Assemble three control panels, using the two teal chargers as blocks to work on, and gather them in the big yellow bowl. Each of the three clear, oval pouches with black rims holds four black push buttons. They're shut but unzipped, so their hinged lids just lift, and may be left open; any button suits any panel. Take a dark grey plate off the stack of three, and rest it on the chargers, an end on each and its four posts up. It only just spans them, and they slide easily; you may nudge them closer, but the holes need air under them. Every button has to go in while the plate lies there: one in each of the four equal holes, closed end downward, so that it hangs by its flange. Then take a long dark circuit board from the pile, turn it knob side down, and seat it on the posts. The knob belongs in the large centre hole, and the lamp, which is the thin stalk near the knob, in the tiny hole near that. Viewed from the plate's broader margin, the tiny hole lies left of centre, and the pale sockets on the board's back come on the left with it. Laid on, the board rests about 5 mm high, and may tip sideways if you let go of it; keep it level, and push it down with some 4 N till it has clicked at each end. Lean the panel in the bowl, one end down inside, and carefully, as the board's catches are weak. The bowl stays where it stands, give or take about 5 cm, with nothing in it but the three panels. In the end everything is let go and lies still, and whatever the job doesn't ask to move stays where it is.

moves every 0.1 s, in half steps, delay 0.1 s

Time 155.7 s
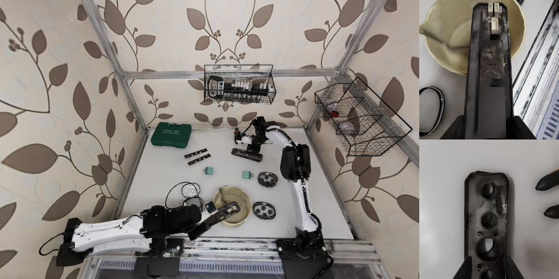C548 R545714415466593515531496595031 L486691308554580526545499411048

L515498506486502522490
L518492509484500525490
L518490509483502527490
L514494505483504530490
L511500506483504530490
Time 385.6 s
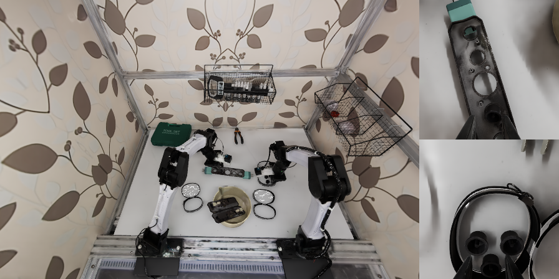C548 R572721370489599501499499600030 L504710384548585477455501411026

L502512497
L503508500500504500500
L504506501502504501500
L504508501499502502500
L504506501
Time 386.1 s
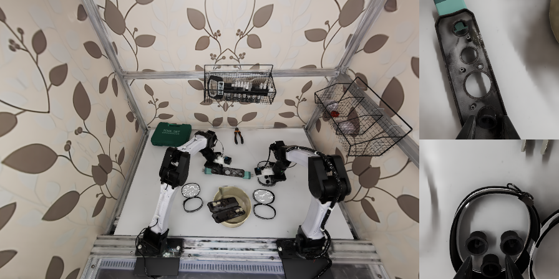C548 R572721370489599501499499600030 L504713383546585474454498411026

L506500502
L505498504
L505498504
L505498504
L505498504
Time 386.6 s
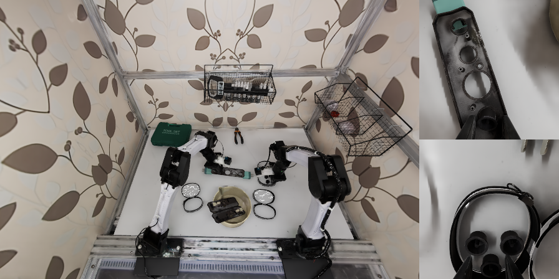C548 R572721370489599501499499600030 L504714382546585473453497412026

L505498504
L503500502
L503500502
hold
hold
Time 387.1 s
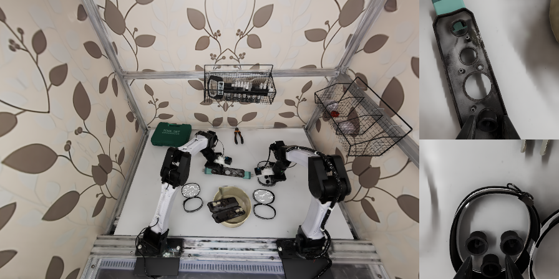C548 R572721370489599501499499600030 L504714382546585473453497412026

hold
hold
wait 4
L499500502502500501495
L499500502502500501495
L497500500502500501494
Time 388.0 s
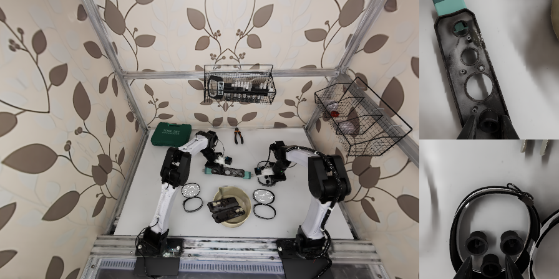C548 R572721370489599501499499600030 L505714383546585473453497412023

L499500502502500501494
L499500502502500501494
L499500502502500501494
L499500502502500501495
L499500502502500501495
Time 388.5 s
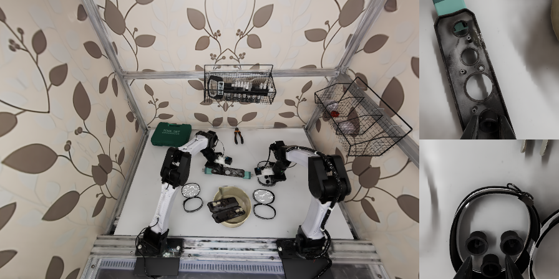C548 R572721370489599501499499600030 L505714383546585473453497412019

L497500500502500501507
L497500500
L500486503504500498500
L501474506507500498500
L498466509512494501500
L496460512515490506500
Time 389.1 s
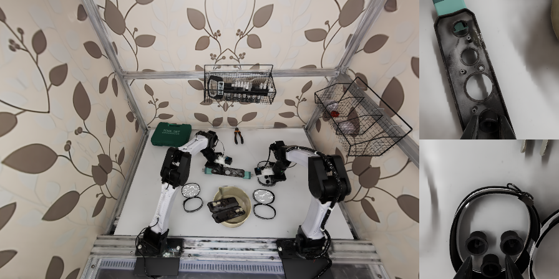C548 R572721370489599501499499600030 L504714383545585474453498412019

L492462511518482513500
L490466510517474517500
L488474506515470521500
L488480506513468522500
L485482507514466525500
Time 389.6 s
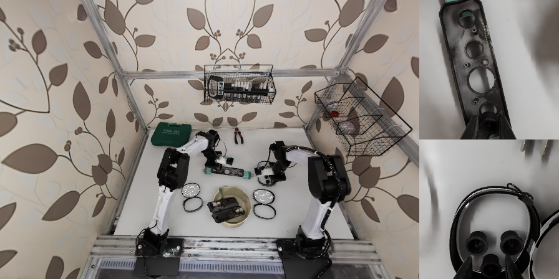C548 R572721370489599501499499600030 L502712384537592486462501407019

L484482505514466525500
L481480506514466525500
L478482506514464525500
L476482505514464525500
L476484502514464525500
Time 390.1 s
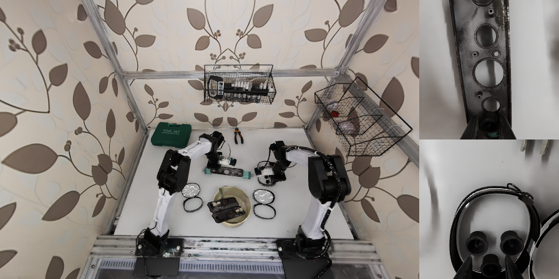C548 R572721370489599501499499600030 L500712385521598499478504402020

L476486499511466526500
L474490498511468526500
L477490498507476518500
L478490496504484511500
L481488496501488506500
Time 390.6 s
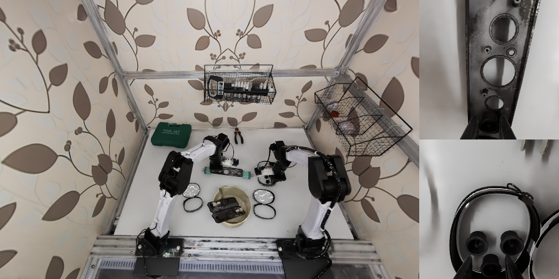C548 R572721370489599501499499600030 L499712385507599509492509401020

L483490493498492503500
L485490494498494503500
L488490493
L490490493
L490490493
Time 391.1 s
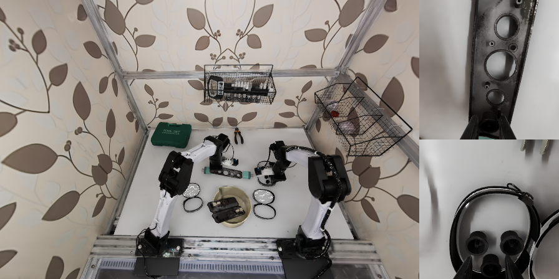C548 R572721370489599501499499600030 L498712385504599510495510401020

L494492495
L497492500
L502494504
L504494505
L506494505
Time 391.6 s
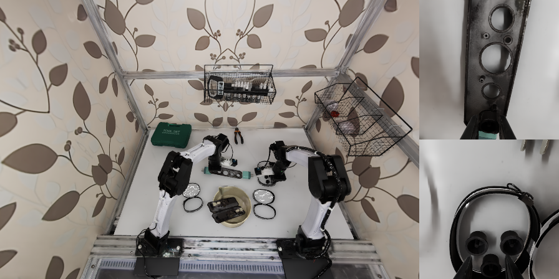C548 R572721370489599501499499600030 L496712384503600508496508400020

L506496505
L505498504
L505498504
L505500504
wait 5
R498478499504500501500 L494468501506496492500
R497456498509500502500 L488438499509492487500
R469436505508502509500 L463422480511482476500
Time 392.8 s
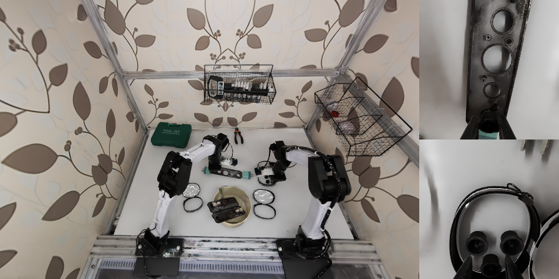C548 R572720370489599501499499600030 L496710384505599509496510401020

R443422510509506514500 L442422464509474467500
R415438517506508522500 L434448454503470465500
R402458515502510524500 L444470461502470467500
R407474508498512526500 L461488469501476471500
R407482511498512526500 L463494466499478472500
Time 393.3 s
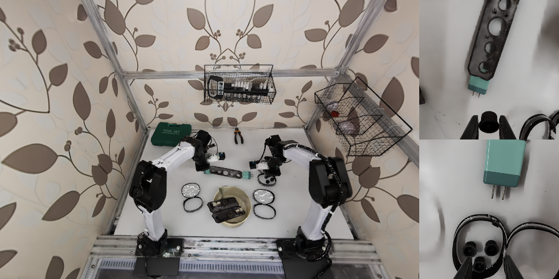C548 R561710374482598508501492600030 L483695377521596518516514402020

R407490516495514526500 L461490466500476470500
R409494520497512525500 L459486468501476471500
R412504522499512524500 L454480464503476470500
R415510522499512524500 L453480463502476467500
R430512518500510520500 L461486466500480473500
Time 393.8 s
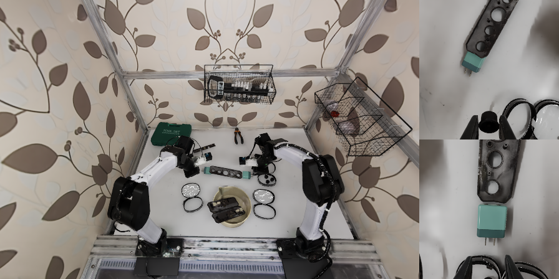C548 R545709376470595508507494600030 L472691369533591524535511407020

R452508514501506516500 L465488467500480473500
R473500513502504511500 L471492469499482474500
R483496510501502508500 L469496467496484475500
R487498508501502506500 L476496475498488479500
R487498508501500506500 L483500480496490482500
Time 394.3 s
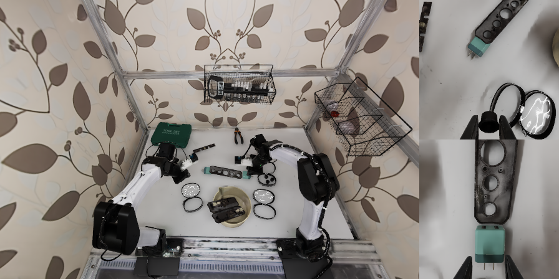C548 R539711377466594509510495599030 L462687363543585532550507414020

R488498506 L488508479495492486500
R489498504 L489510482494494488500
R492500501 L489510482494496488500
R494500501 L490510483494496491500
L491512481494496491500
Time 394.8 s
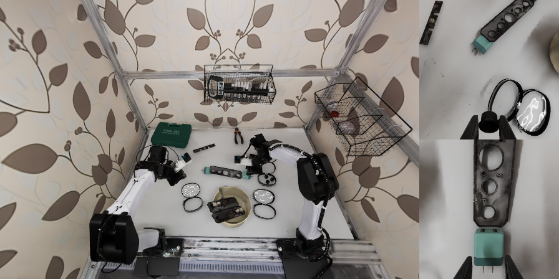C548 R538711378464593508511495599030 L457685361547581536557503418020

L493512480494498491500
L493512482493498492500
L498514486494500495500
L504516488494502495500
L506516489494502498500
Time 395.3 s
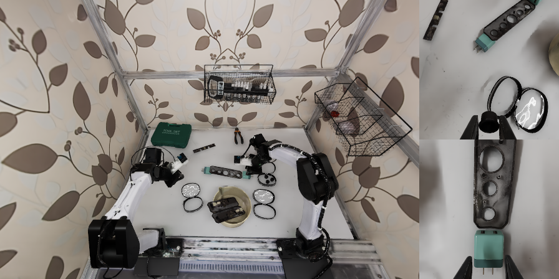C548 R538711378464593508511495599030 L455684359549579537560501420020

L506516489494502498500
L504516491
L504512491
L504508495
L504504498
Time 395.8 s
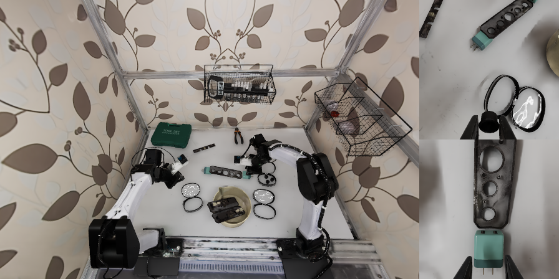C548 R538711378464593508511495599030 L455686358549580535559499420020

L503504500
L503504500
hold
hold
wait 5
R500500500500500500524
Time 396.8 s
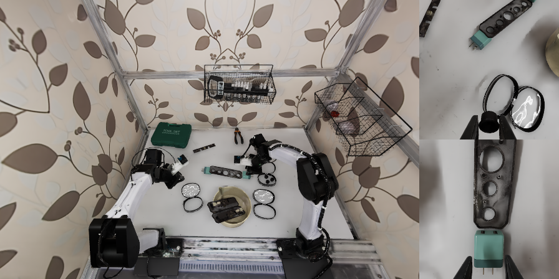C548 R538711378464593508511495599030 L455686358550580534559498419020

R500500500500500500524
R500500500500500500513
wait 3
R499514502
R498526503500502500500
R498528503
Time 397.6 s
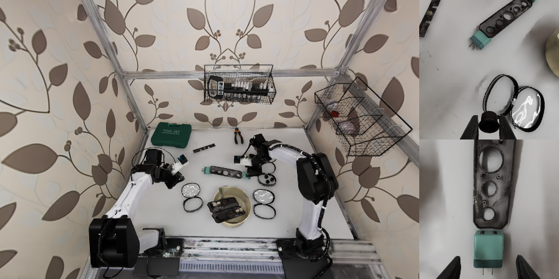C548 R537711378464593509511495599054 L455686358550580534559498419020

R500532497
R503534492494502498500
R504534491492502497500
R506534489492502497500
R504530491492502497500
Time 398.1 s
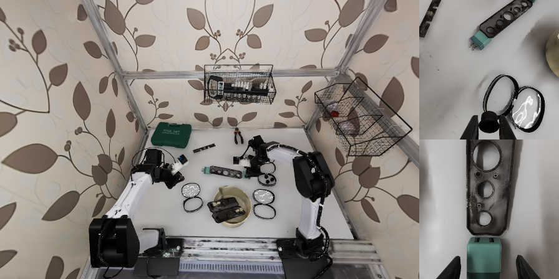C548 R537716379464593508511496599054 L455686358550580535559498419020

R504526491494502498500
R504528491492502497500
R504522491494502498500
R504514491
R504508491
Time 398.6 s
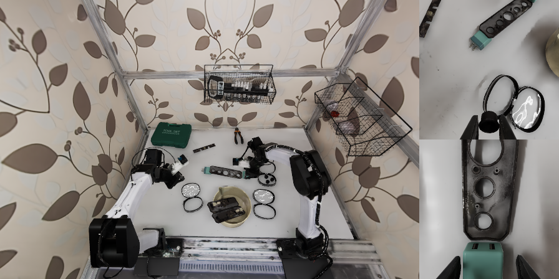C548 R537719379464593507511497599054 L456686358550580535559498419020

R504508491
R504508491
R504508491
R504508491
R503506492
R502502494
hold
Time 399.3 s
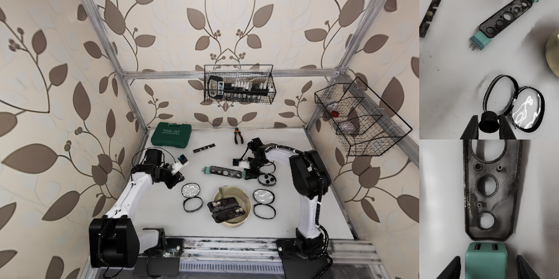C548 R537720378465593506512498599054 L456686358550580535559498419020

hold
hold
hold
R500498500500500500495
R500498500500500500495
R500498500500500500492
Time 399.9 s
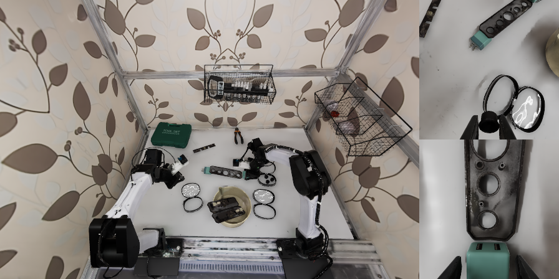C548 R537720378465593506512499599049 L456686358550580535559498419020

R500498500500500500492
R500498500500500500492
R499498502500500500492
R500498500500500500492
R500498500500500500492
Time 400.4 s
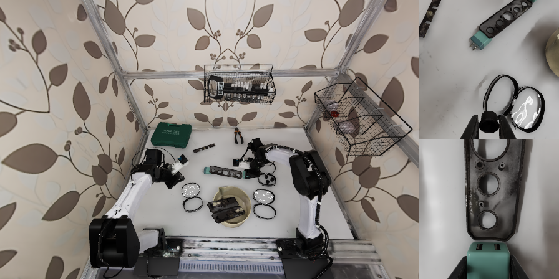C548 R537720378465593506512499599038 L456686358550580535559498419020

R500498500500500500495
R500498503500500500495
R499498502500500500506
hold
R496498502
R493498502
R490498503
R486498505
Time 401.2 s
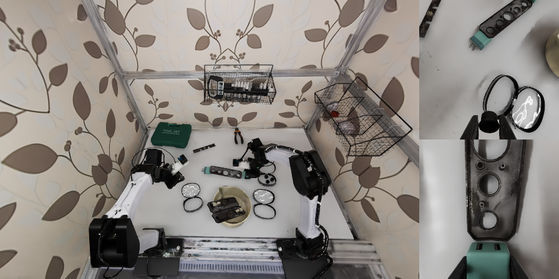C548 R537720378465594505512499599038 L456686358550580535559498419020

R488498506
R493500510
R496502509
R496502509
R496502509
R496502509
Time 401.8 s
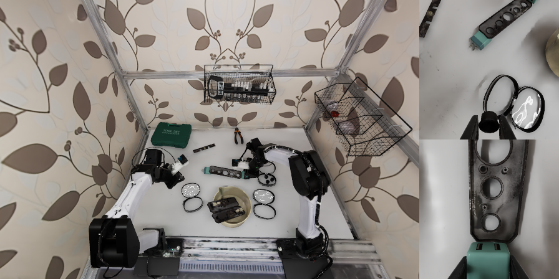C548 R536720377465594505512499599038 L456686358550580535559498419020

R497502508
R498504506
R499504504
R498504503
R499504502
R499504502
R499504502
R499504502
R499504502
R499502502
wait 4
R500502503502500501526
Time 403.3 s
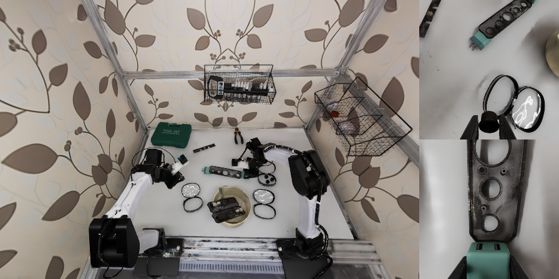C548 R536720378465594504512500599038 L456686358550580535559498419020

R499502502502500501526
R501500498500500500515
R507496490
R508496486
R508496486
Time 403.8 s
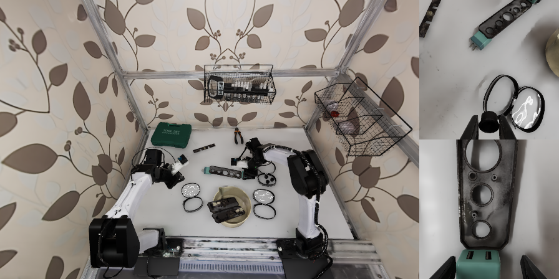C548 R534720380464593508512497599063 L456686358550580535559498419020

R507472488498500499500
R503446492504500501500
R470422503507502508500
R437406515511504513500
R411430524511504516500
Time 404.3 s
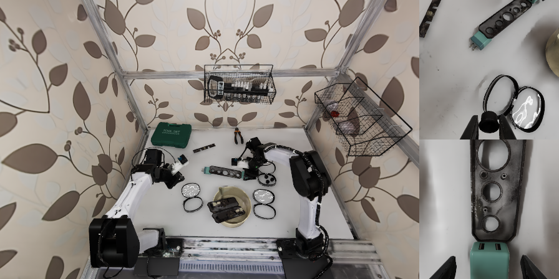C548 R534716378464593506512498599063 L456686358550580535559498419020

R407460526510504517500
R420486521504504518500
R433502520501504516500
R441506523502504514500
R445502521503502512500
